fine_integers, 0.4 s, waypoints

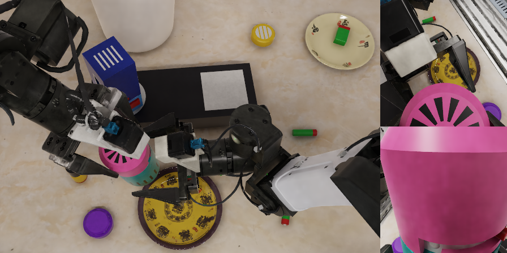R 213 64 145, -6 99 -9, 99 8 14, 89. L 209 83 220, -17 -62 -77, -89 44 -16, 66. Camera 3 -2 745, 41 -2 -91, -1 -100 2
21297,6367,14516,-11441,-14078,-12225,8853,20916,8264,22020,12982,-22217,6493,6576

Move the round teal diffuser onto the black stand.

21780,6721,14641,-11524,-13937,-12227,8854,20900,8248,22047,12971,-22206,6505,2520
